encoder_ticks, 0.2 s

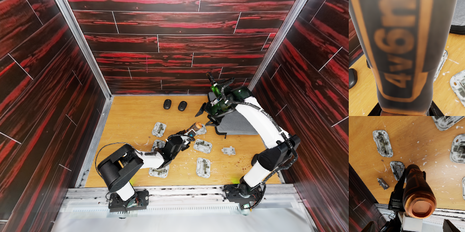R joints 23 97 106 -77 -24 59, 305 -93 261, 11 51 -85, -47 -73 -50, 71. L joints -54 95 36 40 -18 22, 303 -19 125, 78 -54 -32, -63 -64 -45, 40. Camera -109 90 862, 60 -5 -80, -7 -100 1
2309,3154,3251,1169,1775,2714,71,1437,3125,2455,2504,1839,2302,40

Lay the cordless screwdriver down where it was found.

2276,3145,3299,1051,1799,2652,70,1418,3097,2509,2345,1785,2189,0
